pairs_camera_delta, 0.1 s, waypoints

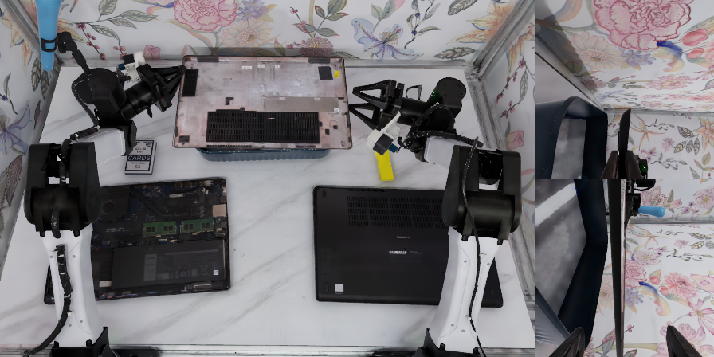R 196 -173 890, -96 -24 12, 0 -43 -90, 59. L -200 -248 932, 74 -59 31, 1 -45 -89, 6. Camera 862, 0 -43 -90

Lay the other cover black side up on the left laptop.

R: position x=-13 y=+4 z=+4 rotation rx=-1.1 ry=-0.8 rz=-1.1 grip=+1 | L: position x=+12 y=+0 z=+0 rotation rx=-0.2 ry=-0.1 rz=-0.1 grip=-6
